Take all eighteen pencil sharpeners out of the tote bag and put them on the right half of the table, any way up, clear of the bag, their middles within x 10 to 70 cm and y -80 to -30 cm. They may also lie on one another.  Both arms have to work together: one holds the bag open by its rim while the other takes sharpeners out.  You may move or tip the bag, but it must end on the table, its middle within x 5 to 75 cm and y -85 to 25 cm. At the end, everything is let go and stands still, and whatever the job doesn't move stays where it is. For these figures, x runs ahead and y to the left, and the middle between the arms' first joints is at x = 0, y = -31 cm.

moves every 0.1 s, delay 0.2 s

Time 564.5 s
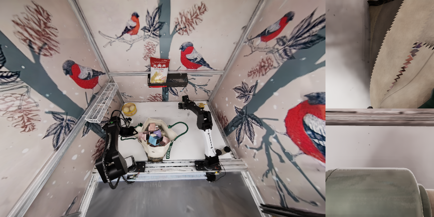C550 R561711441498579562600500503080 L446680339553581526584446497011

R503510496
R502510496497500499490
R502509496497500499490
R502509495497500499490
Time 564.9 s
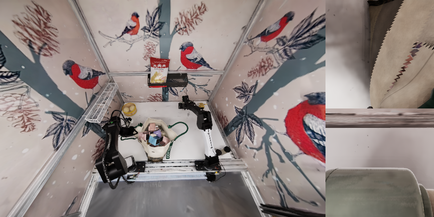C550 R561711442498578562600501502080 L446680339553581526584446497011

R501502498498500499514
R499494500500500500512
R499493500500500500511
R499483502
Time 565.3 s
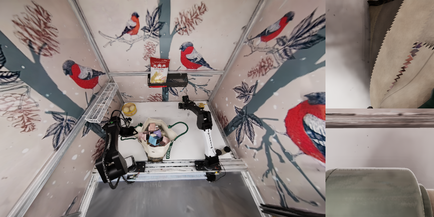C550 R561712442498579562600501502085 L446680339553581526584446497011

R497465497
R495451493503499501500
R487433479503497503500
R487431483505497503500
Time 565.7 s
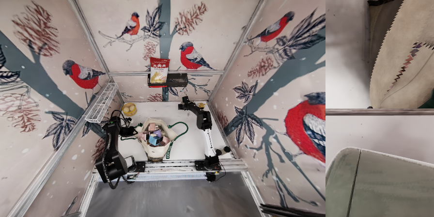C550 R562715440500581559600499501091 L446680339553581526584446497011

R482414477507496506500
R481422488509496506500
R475431481507495507500
R471438477506494507500
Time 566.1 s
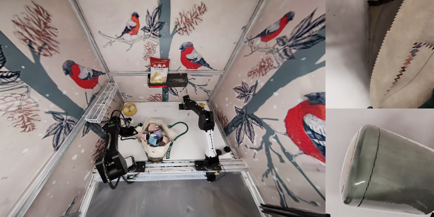C550 R562707433500583555600499502091 L446680339553581526584446497011

R469442470504493508500
R466437468504492508500
R466432469506492509500
R467432469506493510500
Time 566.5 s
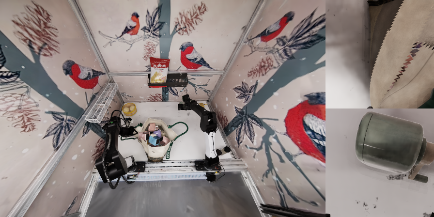C550 R557700425494585553600503507091 L446680339553581526584446497011

R468435467505492510500
R468438466504492510500
R469441465503492509500
R469441463503491509500
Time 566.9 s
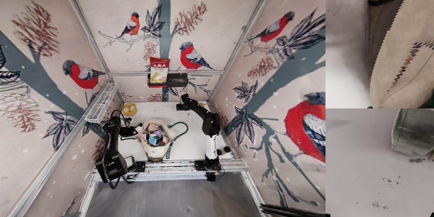C550 R549691416486585551599508513091 L446680339553581526584446497011

R469441462502491509500
R470441461502491509500
R470442461502491509500
R470440461502491510500
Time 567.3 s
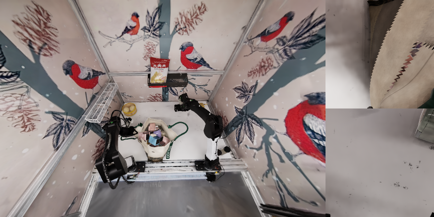C550 R542684407479586547597513519091 L446680339553581526584446497011

R471438461503491510500
R471436461503490510500
R471433461503490511500
R471433461503490511500
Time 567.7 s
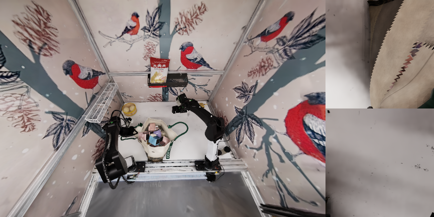C550 R533678395472588538595519527091 L446680339553581526584446497011

R472435459502489511500
R473437457502489510500
R474438456501489510500
R474440455501489510500
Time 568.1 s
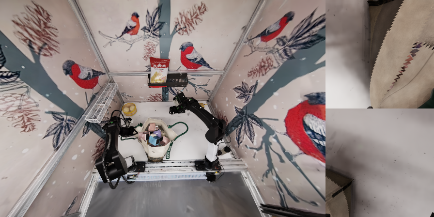C550 R525670385465588531591524534091 L446680339553581526584446497011

R474441453500488510500
R475445453500488510500
R475449451499487509500
R475455451498487509500
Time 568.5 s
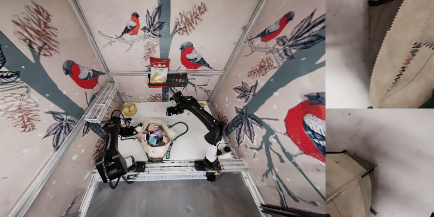C550 R517661375458588523586530542091 L446680339553581526584446497011

R475459450497487508500
R475466451496487507500
R474472451495486507500
R475475451495486506500
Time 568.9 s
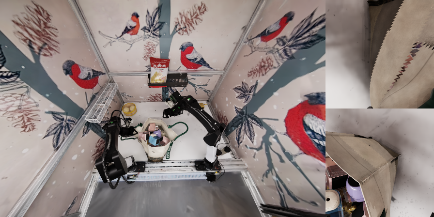C550 R509653362452587514579535551091 L446680339553581526584446497011

R476476452495486506500
R478475456496487507500
R482476460497489507500
R486477466497491507500
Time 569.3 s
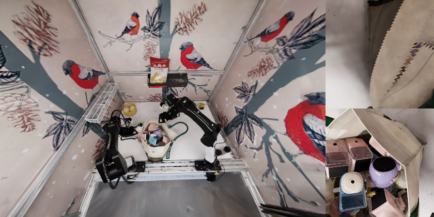C550 R500652350451587501571540558091 L446680339553581526584446497011

R488477471498492507500
R492476479500495507500
R493476481500495507500
R494475481501495507500
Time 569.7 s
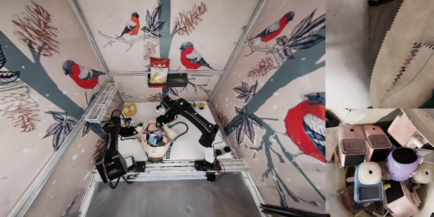C550 R496653343451587493566543561091 L446680339553581526584446497011

R493475481501495507500
R493476480501495506500
R493477481500495506500
R494477482500495507500
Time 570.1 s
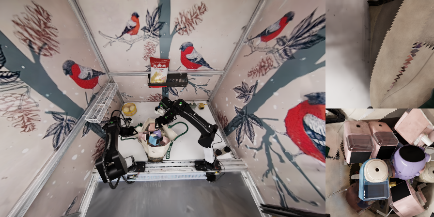C550 R494652340451586491565544562091 L446680339553581526584446497011

R496478483500496507500
R497477485501496507500
R498477487501497506500
R499477488501497506500
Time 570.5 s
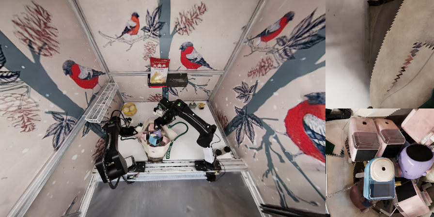C550 R493652338451586488563545563091 L446680339553581526584446497011

R499477488502497506500
R500477488502497507500
R500478490502498506500
R501479493502499506500
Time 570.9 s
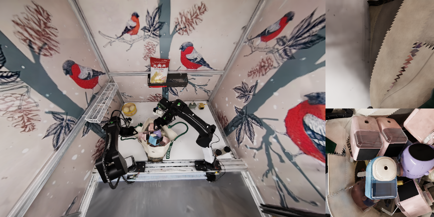C550 R492652337451586487563545564091 L446680339553581526584446497011

R502481496503499505500
R503487497502500503500
R502495499
hold
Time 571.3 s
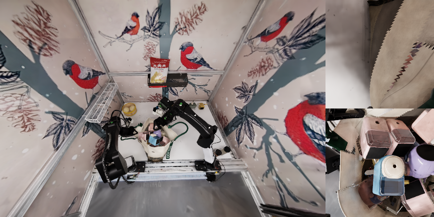C550 R492648335448584487560547565091 L446680339553581526584446497011

R499505501
R499505501
R499505501
R499505501
R499505501
R499504501
R499503501
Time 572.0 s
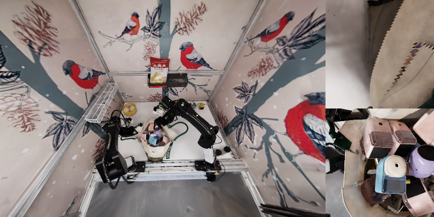C550 R492646334446583488559547566091 L446680339553581526584446497011

R499503501
R499503502
R499502502
R499501502
R499501502
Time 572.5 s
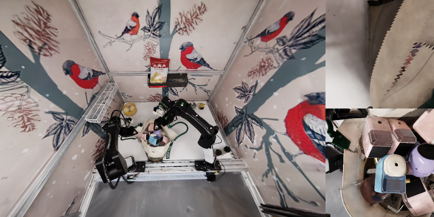C550 R492646334446584488559547565091 L446680339553581526584446497011

R499501502
hold
R499515498496501497500
R500530494491503494500
R500542490487504491500
R500539486487505492500
R497529485489505496500
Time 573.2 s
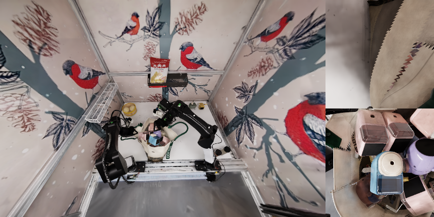C550 R493655334452586484564547561091 L446680339553581526584446497011

R491527484492504499500
R487525485495503501500
R484520486497502503500
R487508490499502505500
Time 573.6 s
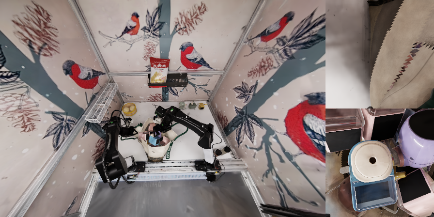C550 R492671330462589474572546552091 L446680339553581526584446497011

R487505493500501506500
R489504494501501506500
R490503493501501505500
R491501493501500505500
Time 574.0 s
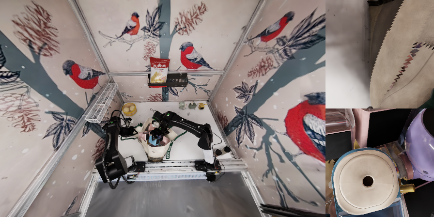C550 R488679327463589473573546550091 L446680339553581526584446497011

R492498494501500505500
R494497496501500504500
R496498496500501503500
R497498496
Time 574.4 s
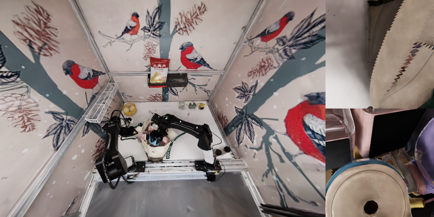C550 R486683325461588473572547551091 L446680339553581526584446497011

R497501495
R498501495
R498499495
R500498496
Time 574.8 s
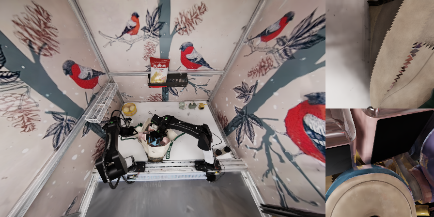C550 R484685325460588474572548550091 L446680339553581526584446497011

R501496497
R502496497
R502496497500499501460
R502496497500499501460
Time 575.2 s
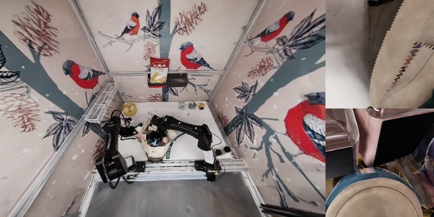C550 R483686324459587474572548550091 L446680339553581526584446497011

R503496498500499501460
R507500501501500498460
R507501501501501497460
R507501501501501497460
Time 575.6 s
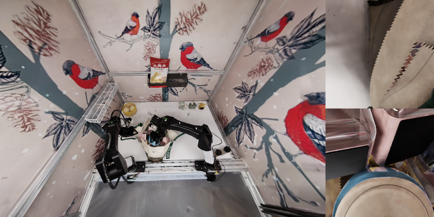C550 R482684323457586473570551550062 L446680339553581526584446497011

R506500501501500498460
R505500501
R504500501
R503500500
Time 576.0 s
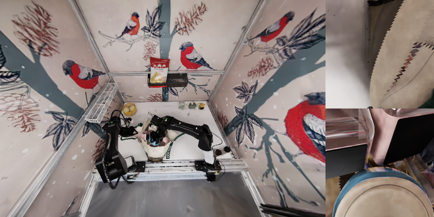C550 R482684323457586473570551550062 L446680339553581526584446497011

R503500499
R503500499
R502500500
R502500500
hold
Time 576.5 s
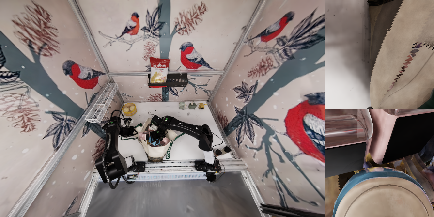C550 R483684324457586474570550551062 L446680339553581526584446497011

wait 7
R505486501
R508472503
R508452504
R505437505
R498427512504501511490
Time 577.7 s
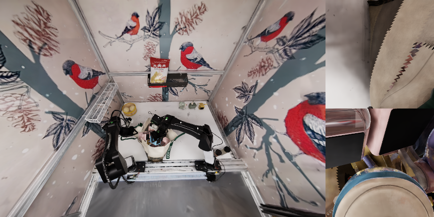C550 R486681324462589474572546551061 L446680339553581526584446497011

R496430515507500514490
R500440523510502516490
R499440532514503519490
R499454539514505518490
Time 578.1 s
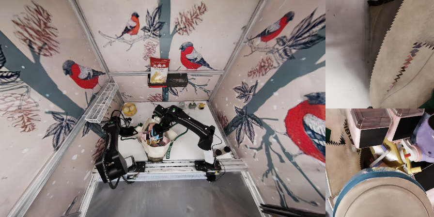C550 R490657327456588481571547553061 L446680339553581526584446497011

R498459542515505518490
R497462542516505517490
R496465545516506517490
R495466548517506517490
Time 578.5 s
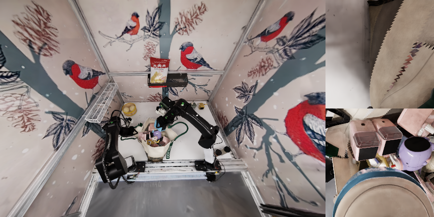C550 R496648338450586494572545552061 L446680339553581526584446497011

R496467551518507517490
R495469553518507516490
R495472554518506515490
R494474555518506514490
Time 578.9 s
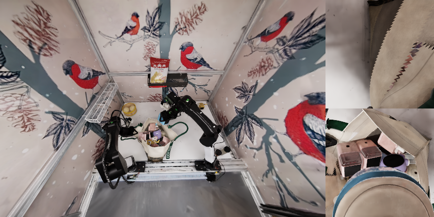C550 R501645350448585506576542549061 L446680339553581526584446497011

R494478556519506514490
R493481557519506513490
R493485558519506512490
R493486557520505512490
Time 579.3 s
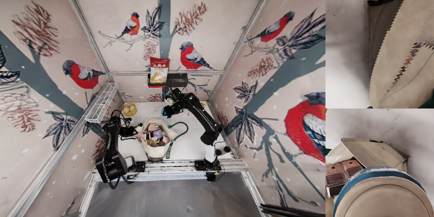C550 R507645363449584519580538546061 L446680339553581526584446497011

R493490558520504511490
R493492557520504510490
R492491556521504511490
R492494556521503510490
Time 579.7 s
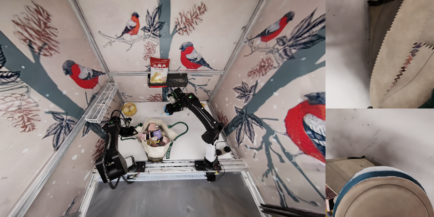C550 R512651375454584528585533542061 L446680339553581526584446497011

R492496554521503510490
R492493555522503510490
R492493556522503510490
R493492557522502509490
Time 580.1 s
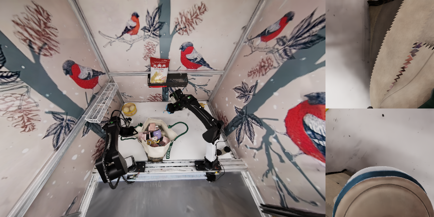C550 R516660386458584535588527539061 L446680339553581526584446497011

R493494558522502509490
R493501559521502507490
R493509559519502506490
R493514560518502505490
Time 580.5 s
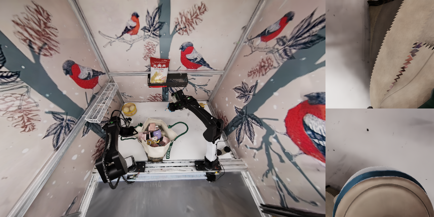C550 R521664396462581545590522537061 L446680339553581526584446497011

R494515560518502505490
R495513559518502505490
R495511559518502504490
R496510560519502504490
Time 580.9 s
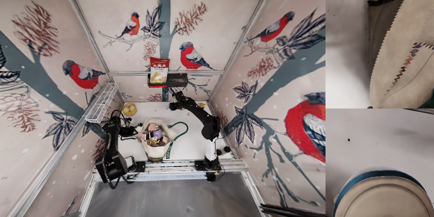C550 R525674406467580551592516535061 L446680339553581526584446497011

R496511560518502504490
R496509560519502504490
R497506561520502504490
R497501562521502504490
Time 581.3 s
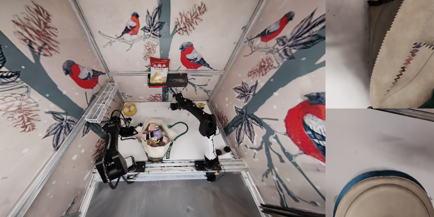C550 R529685417474579555594509532061 L446680339553581526584446497011

R496500563521501504490
R496501562521501504490
R496504560520501504490
R494508550519500505490
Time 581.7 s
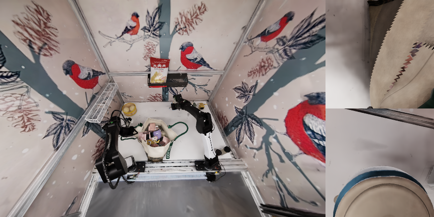C550 R533695427480578559596502529061 L446680339553581526584446497011

R492507543518500506490
R490503536517499507490
R488502533516499507490
R488503530514499507490
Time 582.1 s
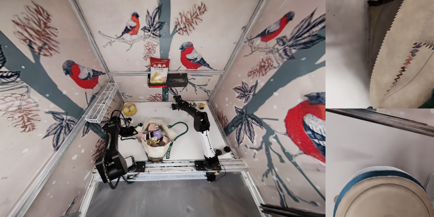C550 R535704435484576563596498528061 L446680339553581526584446497011

R489504527513499507490
R489500525513499507490
R489496525513499507490
R489496524513499507490
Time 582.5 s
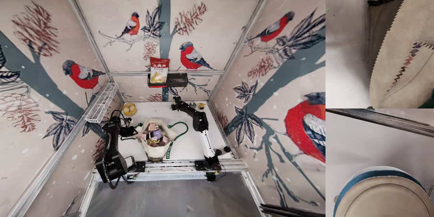C550 R535708437484575564596497527061 L446680339553581526584446497011

R489498523513499507490
R489501522513499508490
R489501522512499508490
R489498522512498508490
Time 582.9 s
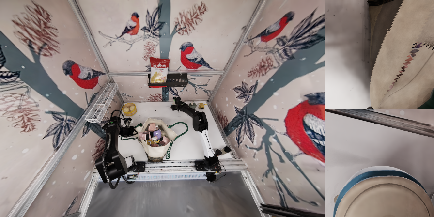C550 R535710438484574565596497527061 L446680339553581526584446497011

R489496521511498507490
R489496520511498507490
R489496520511498507490
R489496520511498507490
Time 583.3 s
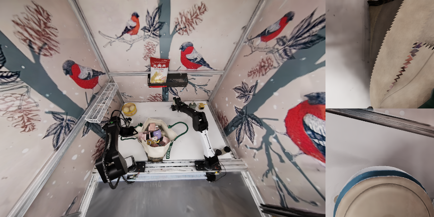C550 R535711438484573566596497527061 L446680339553581526584446497011

R489496518510498507490
R491495514508499505490
R493495511507499504490
R494494508505499503490
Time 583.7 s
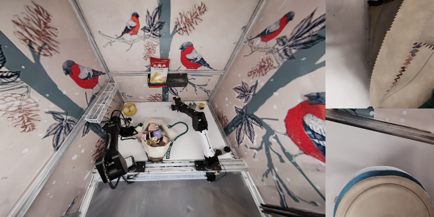C550 R534711441482570569596498527061 L446680339553581526584446497011

R495494506504500502490
R497494503503500501490
R498494502
R500494502
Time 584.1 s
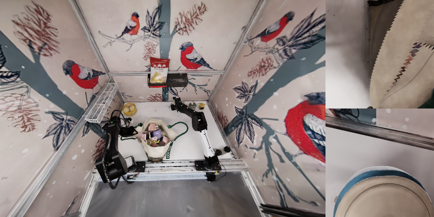C550 R533711443480567571596500528061 L446680339553581526584446497011

R500494502
R500494502
R500494502
R500494502
R499495502
R499495501
R499495501
R500495502
R500495501
R500495501
R499496501
R500496501
R499495500500500500520
R500495500500500500520
